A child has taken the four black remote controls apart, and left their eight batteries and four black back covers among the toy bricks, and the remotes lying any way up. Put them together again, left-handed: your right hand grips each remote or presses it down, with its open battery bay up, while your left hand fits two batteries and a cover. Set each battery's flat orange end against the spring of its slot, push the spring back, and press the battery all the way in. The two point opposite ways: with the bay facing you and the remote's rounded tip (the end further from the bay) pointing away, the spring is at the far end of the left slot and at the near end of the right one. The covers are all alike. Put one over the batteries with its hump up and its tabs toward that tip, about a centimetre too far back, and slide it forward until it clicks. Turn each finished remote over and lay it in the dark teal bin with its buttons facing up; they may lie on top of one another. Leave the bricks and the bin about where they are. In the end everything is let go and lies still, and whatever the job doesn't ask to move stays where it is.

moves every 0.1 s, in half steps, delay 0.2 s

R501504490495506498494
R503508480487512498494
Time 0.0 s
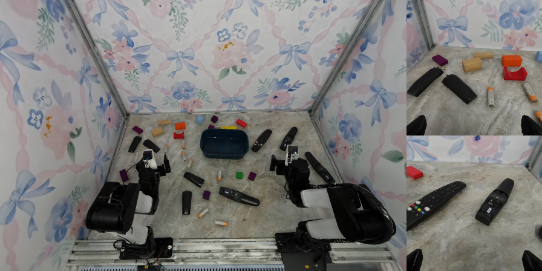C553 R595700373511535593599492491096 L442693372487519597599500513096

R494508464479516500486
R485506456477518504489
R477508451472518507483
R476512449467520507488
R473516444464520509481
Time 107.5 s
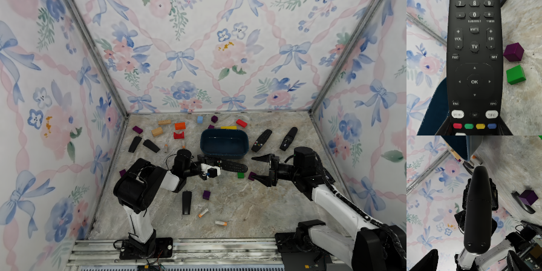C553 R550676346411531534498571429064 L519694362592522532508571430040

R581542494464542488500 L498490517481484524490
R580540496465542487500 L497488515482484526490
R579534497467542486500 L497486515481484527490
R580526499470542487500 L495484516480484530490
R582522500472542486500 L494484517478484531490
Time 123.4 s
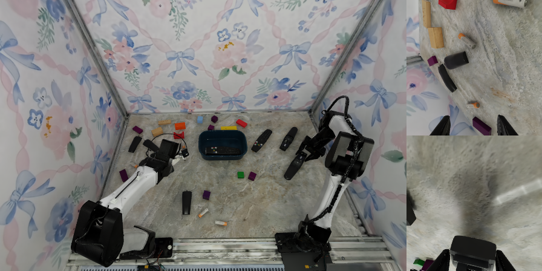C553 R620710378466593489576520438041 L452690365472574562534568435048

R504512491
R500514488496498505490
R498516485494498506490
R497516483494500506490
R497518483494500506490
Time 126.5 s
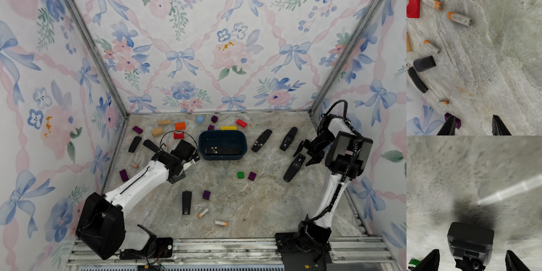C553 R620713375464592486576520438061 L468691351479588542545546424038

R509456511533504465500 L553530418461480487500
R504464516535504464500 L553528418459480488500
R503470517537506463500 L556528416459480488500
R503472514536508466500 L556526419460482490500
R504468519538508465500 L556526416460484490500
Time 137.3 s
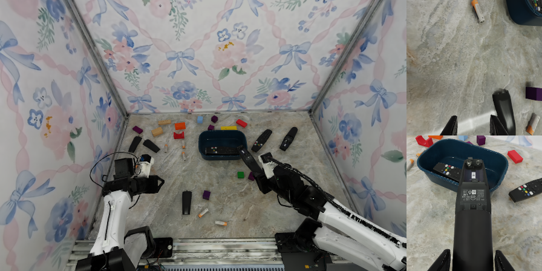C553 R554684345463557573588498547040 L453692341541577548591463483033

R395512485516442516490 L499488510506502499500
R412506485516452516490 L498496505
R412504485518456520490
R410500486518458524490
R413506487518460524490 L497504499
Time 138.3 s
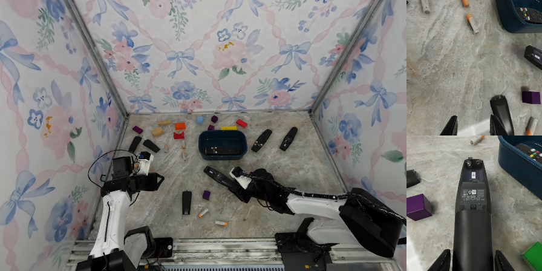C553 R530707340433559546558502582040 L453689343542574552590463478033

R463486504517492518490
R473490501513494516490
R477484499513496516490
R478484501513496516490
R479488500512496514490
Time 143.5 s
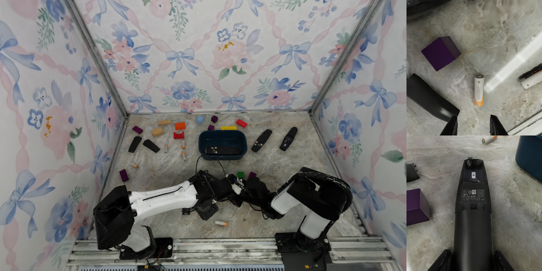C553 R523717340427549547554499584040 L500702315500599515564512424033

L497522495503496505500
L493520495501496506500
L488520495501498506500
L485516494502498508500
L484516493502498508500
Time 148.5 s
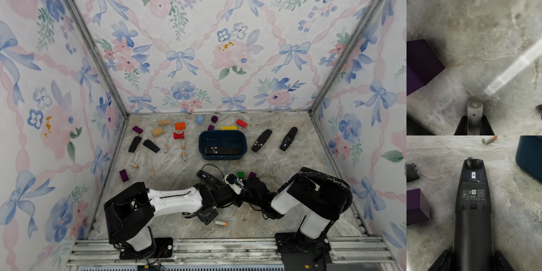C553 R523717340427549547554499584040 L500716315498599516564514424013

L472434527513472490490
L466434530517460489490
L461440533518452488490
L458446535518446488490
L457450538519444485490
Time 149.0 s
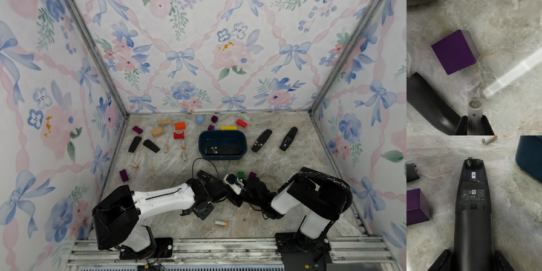C553 R523717340427549547554499584040 L494707319497598521575516436013

L458454539519444485490
L458458539519444485490
L458460539519444485490
L462462542519444485490
L463462544518444483490
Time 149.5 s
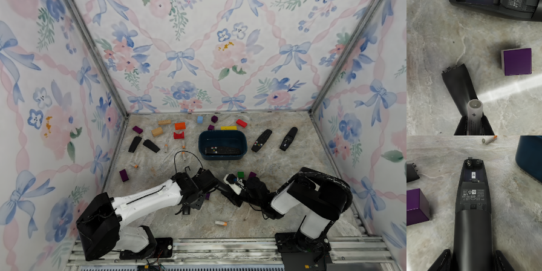C553 R523717340427549547554499584040 L487700326496596529592515463013

L465464549520444482490
L470460553522446481490
L476460559523446480490
L480460564523446480490
L484464566524446482490
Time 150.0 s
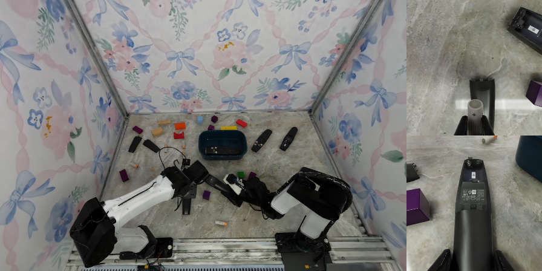C553 R523717340427549547554499584040 L478697334491593535599511497013

L489468570524446482490
L492476573524446482490
L493478575524444482490
L499478576526444481490
L504478578527444483490
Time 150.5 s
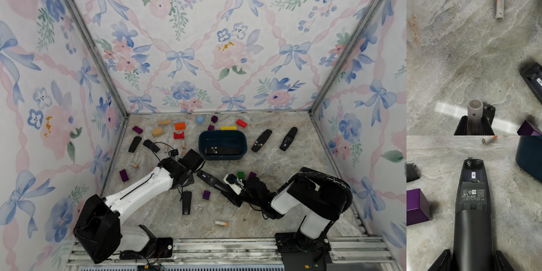C553 R523717340427549547554499584040 L473693345485591539595503530013

L510480579529444482490
L512482580529442482490
L523486583527442483490
L534488586527444483490
L555492561523452485490
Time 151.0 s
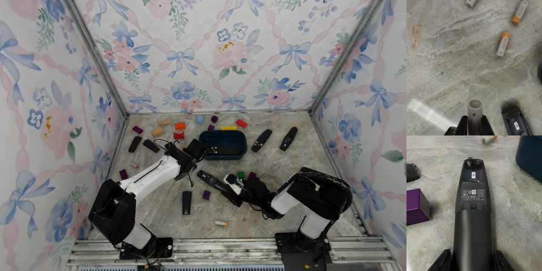C553 R523717340427549547554499584040 L474693358478588543581492558013

L569496533520462487490
L573498500515474490490
L573502480511482491490
L557512471509486495490
L547518469507490496490
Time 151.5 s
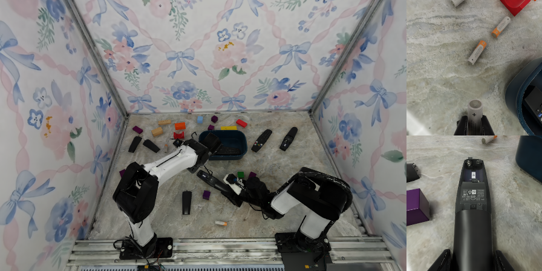C553 R523717340427549547554499584040 L487695366475585545565480573013

L533524477505492497490
L523528483504492500490
L512528489504494500490
L507528492504494500490
L503524494
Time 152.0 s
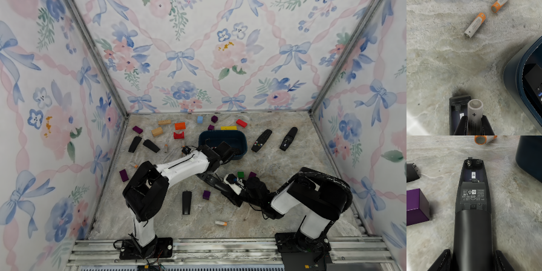C553 R523717340427549547554499584040 L495699362475585545562478575013

L503520498506498499490
L504520500
L504520500
L504518500
L504518500
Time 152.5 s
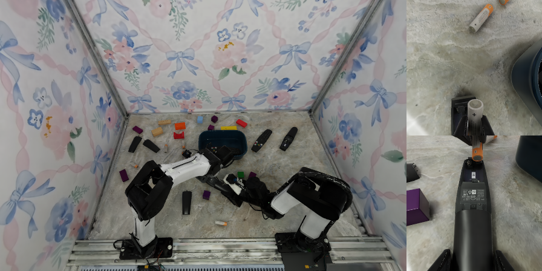C553 R523717340427549547554499584040 L495704361475585545561478576013

L505520497
L506520499502500499490
L507520496
L507516496
L507512496
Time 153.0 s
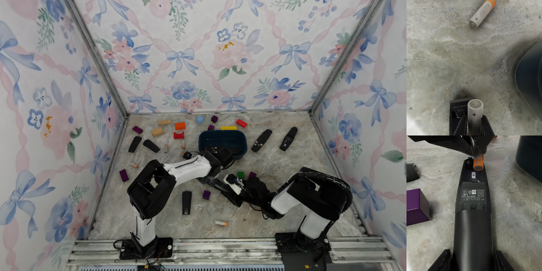C553 R523717340427549547554499584040 L496707361475585546561477576013

L504508495
L504504495
L503504494
L503504494
L502502495
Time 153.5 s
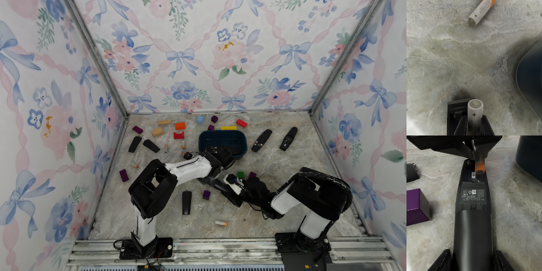C553 R523717340427549547554499584040 L496709361475585546561477576013

L501500497
hold
hold
hold
L510510490489502492490
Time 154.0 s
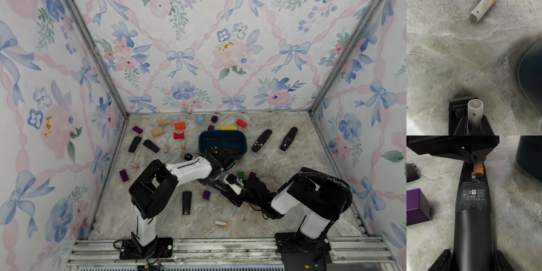C553 R523717340427549547554499584040 L497709360475585546561477576013

L522522478481504486490
L531522474478506480490
L535518472479506479490
L535516472477506476490
L540516469472506470490
L542518468466506459490
L540520469460508453490
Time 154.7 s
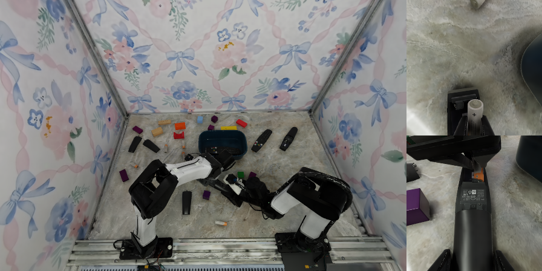C553 R523717340427549547554499584040 L499711359481589542560477577013

L535518472465508458490
L529516475472510465490
L524514477478510473490
L520512482481510478490
L515512485485508481490
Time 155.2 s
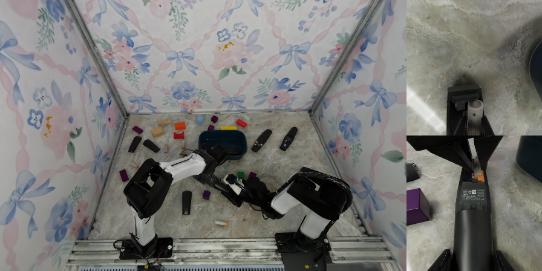C553 R523717340427549547554499584040 L499712359493594532555476580013

L513512486486508483490
L514510483487508484490
L516510484488508486490
L515510482487508489490
L515510482488508491490
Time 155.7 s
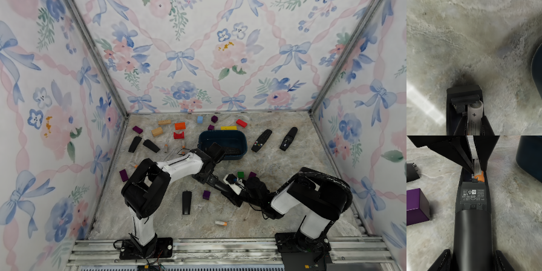C553 R523717340427549547554499584040 L499712359498595530554476581013

L515510482488508491490
L514508483490506490490
L513508486491504491490
L513508486492504493490
L513506486493504495490
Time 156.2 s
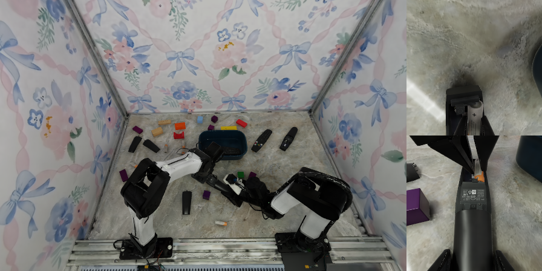C553 R523717340427549547554499584040 L499712359501596528554476580013

L513506486493504495490
L513506486493504495490
L511506487494504497490
L511506487494504497490
L511506487494504497490
L511506487494504497490
L511506487494504497490
L511506487494504497490
L511506487494504497490
L511506487494504497490
L502502495497502499514
L494496501502498503509
L497484495501500502509
L488468495503496505500
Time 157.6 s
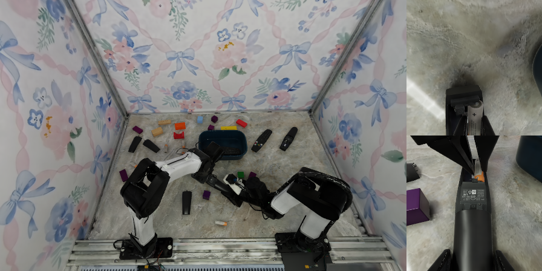C553 R523717340427549547554499584040 L500713358503596527555476580019

L487462505496496505500
L487458505486496503500
L487458510480494504500
L484466516476494506500
L474476519476494511500
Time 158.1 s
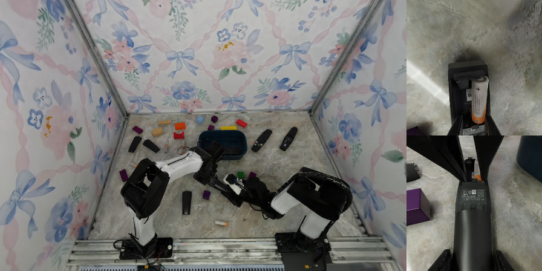C553 R523717340427549547554499584040 L504711354509598517556481580023

L466478521478494514500
L462482521491494517485
L457488526504494519485
L458490523509494520493
L462490526511494517500
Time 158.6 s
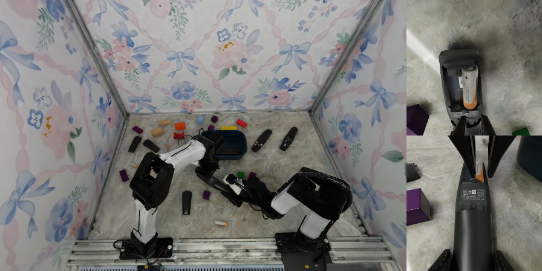C553 R523717340427549547554499584040 L505709355511599499556495582006

L463490528511494517500
L464488529511494517500
L464488529511492517500
L464488529513492516500
L468490529513494516500
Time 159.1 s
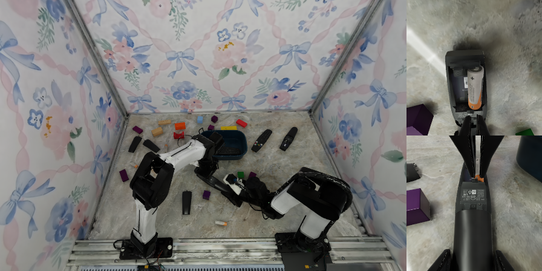C553 R523717340427549547554499584040 L505709354510599498557496582006

L475490525512496514500
L484490520510496510500
L489494513508498507500
L492500507505498504500
L495500503
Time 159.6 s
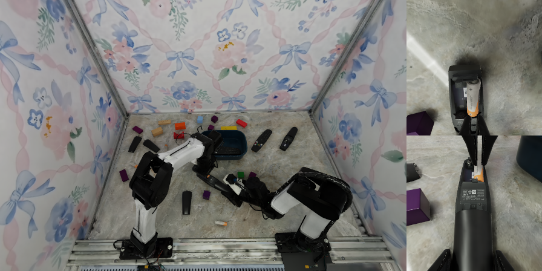C553 R523717340427549547554499584040 L501707358504600503556495583006

hold
hold
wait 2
L499510498
L496520497499498498500
L497518499
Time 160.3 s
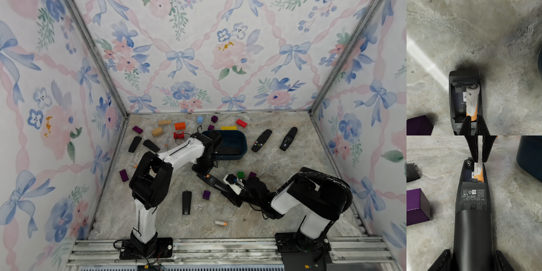C553 R523717340427549547554499584040 L500707358502600504555495583006

L500516500
L504516500499500498500
L503520496
L503520496498500501500
L502526495497500502500
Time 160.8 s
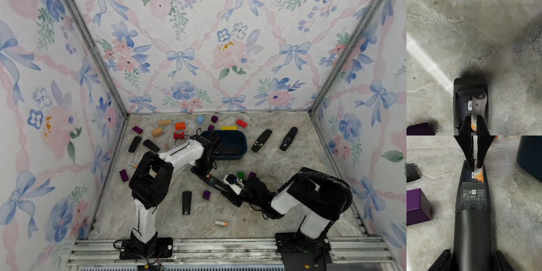C553 R523717340427549547554499584040 L499710358502600503554496584006

L503524496
L503522496
L503522496
L503522496
L503522496
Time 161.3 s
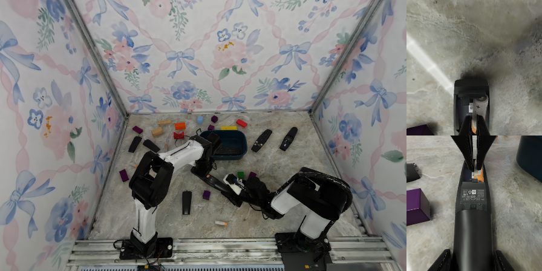C553 R523717340427549547554499584040 L499711357502600503554496584006

L503522496
L502520495
L502520495
L500518496
L500518496
L502520495
L500518496
L500518496
L500518496
L500518496
L500518496
L498506497
L495492496495502503500
L486476508499512507500
L474458519503522510500
L459454534507534512509
L448452547511544512509
L444458552512552514510
L446462551512556514506
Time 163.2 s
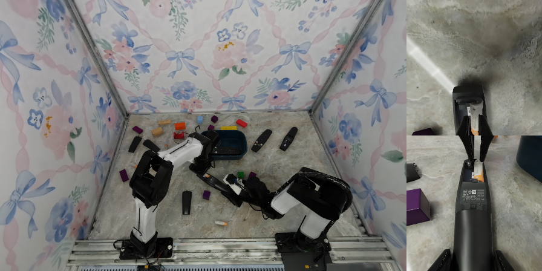C553 R523717340427549547554499584040 L496709361499600504560497580012

L450462551512560514509
L453462551514560513506
L454464553514560513506
L456462557515560510500
L457460563516556507500
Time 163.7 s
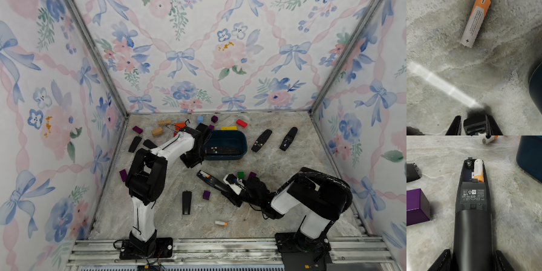C553 R523717340427549547554499584040 L486707369493599510581500559026

L462460563516548505500
L469462559515542503500
L481466547513532502500
L487474542513524502500
L490482535510518501500
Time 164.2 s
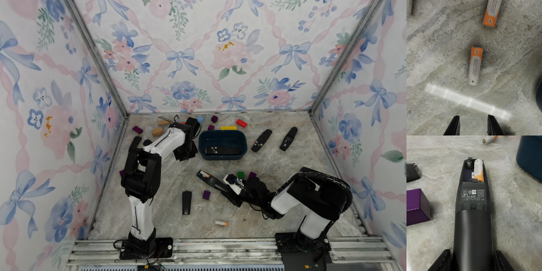C553 R523717340427549547554499584040 L477704377492599515593502536028

L491488533509512500500
L490488531509508500500
L494486531509508500500
L499486528508506498500
L504490523507506496500
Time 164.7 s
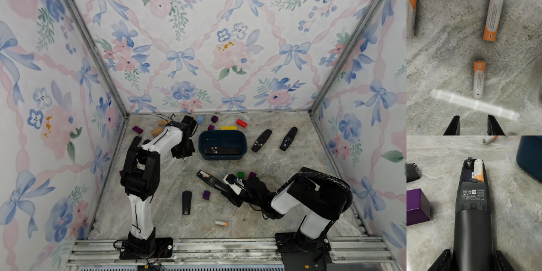C553 R523717340427549547554499584040 L474706380492598516596503529028

L505490522508504493500
L506486519508504493500
L505484518508504493500
L507484512506504494500
L506486510504504495500
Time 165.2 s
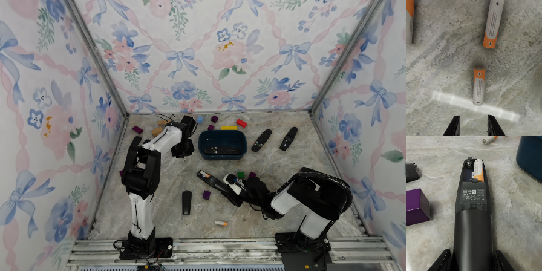C553 R523717340427549547554499584040 L473707382492598517596503528028

L505486509504504495500
L505486509504504495500
L505486509504504495500
L504486507
L506486506
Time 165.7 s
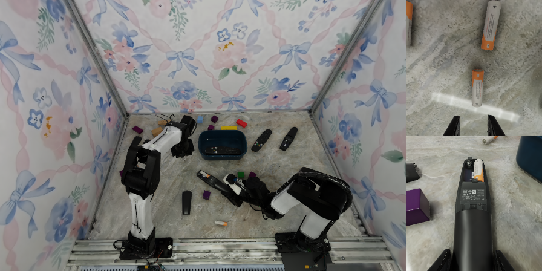C553 R523717340427549547554499584040 L474707383493598518596502527028

L504486507
L503486505
L503488505
L502490503
L501490502
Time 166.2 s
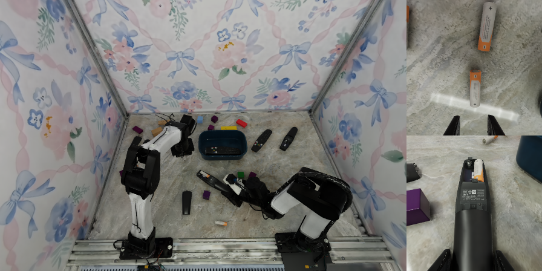C553 R523717340427549547554499584040 L474707383494598518596501526028

L501490502
L500492500
L500494500
hold
hold
hold
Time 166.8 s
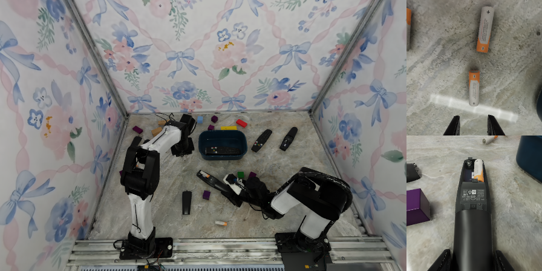C553 R523717340427549547554499584040 L474705383495598519596500526028

hold
L499520503
L500534504
L500544504501500502500
L497546499
L495548496
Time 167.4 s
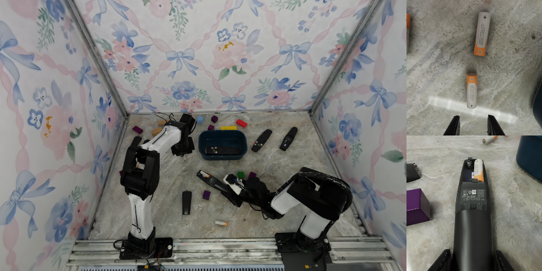C553 R523717340427549547554499584040 L475705385496598521596498526028

L495548496495502503500
L494552494493502504500
L493554492491502505500
L493556492491500505500
L491560489490500506500
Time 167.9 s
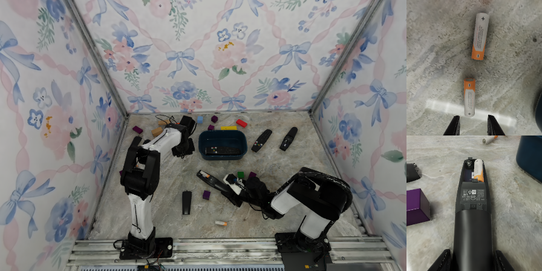C553 R523717340427549547554499584040 L475708386497597524597497526028

L490562487490500506500
L490554487490502506500
L491548489491502505500
L491542489491500505500
L491540489491500505500
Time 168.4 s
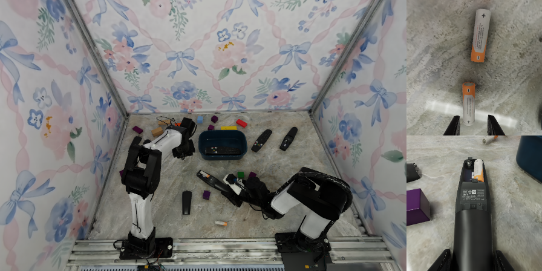C553 R523717340427549547554499584040 L475711386497597524597497525028

L490540487490500506500
L490540487490500506500
L490536487491500505500
L492524490493500504500
L495508498
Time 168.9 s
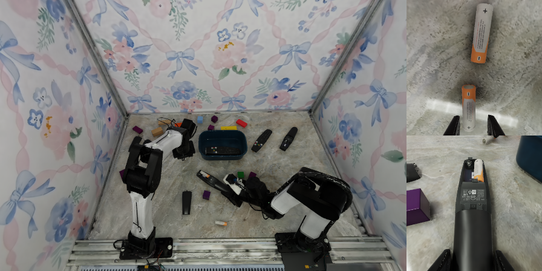C553 R523717340427549547554499584040 L475714385496598521597499525028

L497498504
L497496504
L499496503
L499496503
L499496503
L502496503
L502496503
L502496503
hold
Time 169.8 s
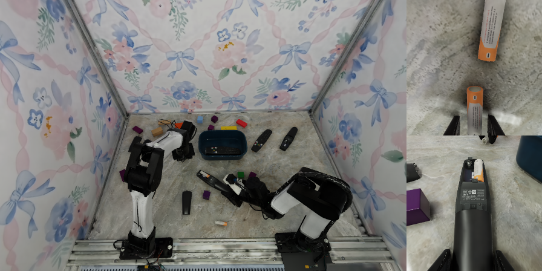C553 R523717340427549547554499584040 L474717384495598520597500525028

hold
hold
L500500500500500500471
L500500500500500500471
L503488496499500498488
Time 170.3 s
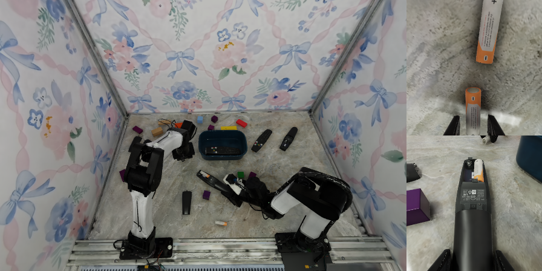C553 R523717340427549547554499584040 L474716385495598520597500525021

L505474493499500498488
L517458481496490489488
L531444469494480481490
L545440454491468471490
L557436446492460465490
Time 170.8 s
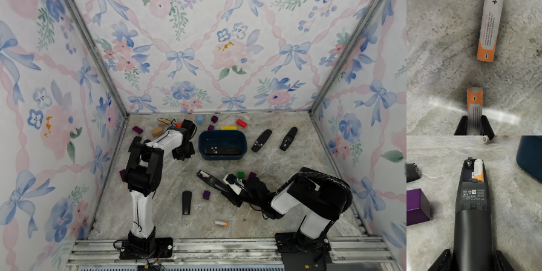C553 R523717340427549547554499584040 L474715384495598518596500527013

L564440442491456464490
L565452436490454462490
L560466430487452464490
L556470428485450465490
L557466434487450464490
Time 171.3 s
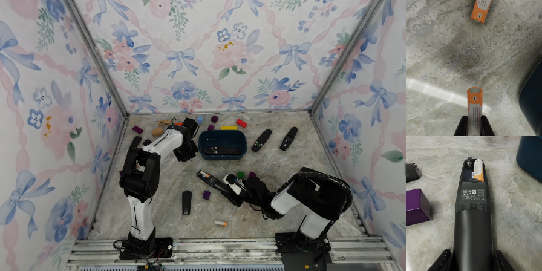C553 R523717340427549547554499584040 L482707375509599514585486551013

L559464437489448465490
L558462440489448465490
L557464443489448465490
L563464437490450466490
L565464432491454468490
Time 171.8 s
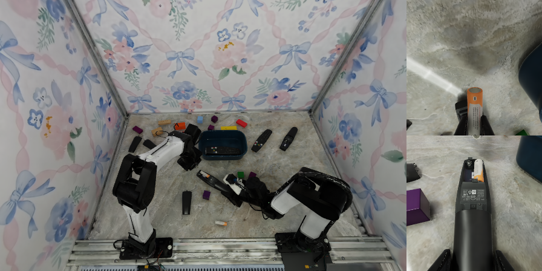C553 R523717340427549547554499584040 L490704365519598510566479573013

L555468447495466475490
L546480456496474481490
L539496462499482487490
L528510468499488489490
L520512475500492491490
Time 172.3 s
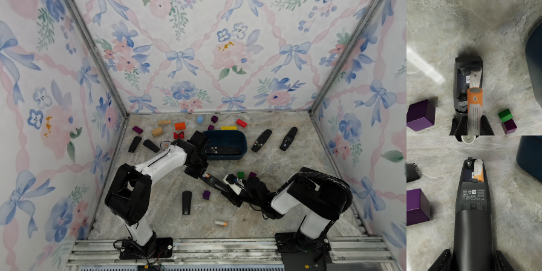C553 R523717340427549547554499584040 L499702354528595512545476586013

L513506490502494492490
L510504494502496492490
L508506493502498495490
L505510493
L504514491
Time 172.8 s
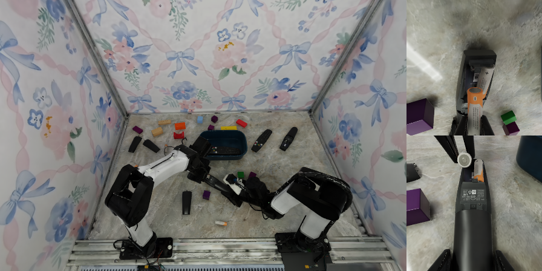C553 R523717340427549547554499584040 L501705352529595513543475587013

L504518491
L503516489
L505518493
L503520494499498498490
L503524496
